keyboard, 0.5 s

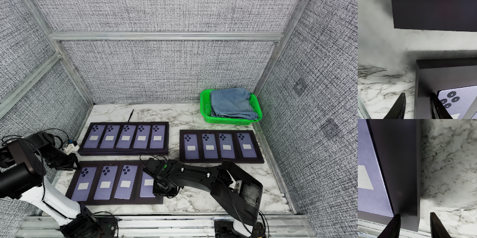R -75 767 187, -21 97 -9, 98 21 0, 38. L -538 767 306, 18 98 -4, 98 -17 5, 34. Camera 800, 0 77 64, 100 0 0

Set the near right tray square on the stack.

-
